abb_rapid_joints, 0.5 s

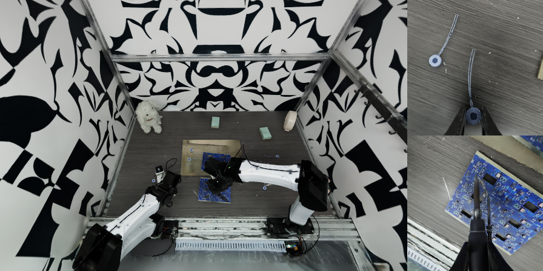R joints 63 101 73 -49 -5 38, 155 34 89, 3 25 -97, 45 -87 -21, 23. L joints -27 52 16 -29 -24 -42, 195 280 31, 51 19 -84, 34 -94 -1, 17. Camera -131 93 900, 60 -2 -80, -3 -100 0
T_ROB_R: MoveAbsJ [63.3,100.8,72.9,-48.7,-4.9,37.9], vmax, fine, tool0;
T_ROB_R: g_MoveTo 22.6;
T_ROB_L: MoveAbsJ [-27.1,51.8,16.4,-28.8,-24.5,-42.1], vmax, fine, tool0;
T_ROB_L: g_MoveTo 16.6;

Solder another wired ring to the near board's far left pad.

T_ROB_R: g_MoveTo 0.0;
T_ROB_L: MoveAbsJ [-26.6,50.1,17.8,-29.1,-24.3,-38.8], vmax, fine, tool0;
T_ROB_L: g_MoveTo 13.1;
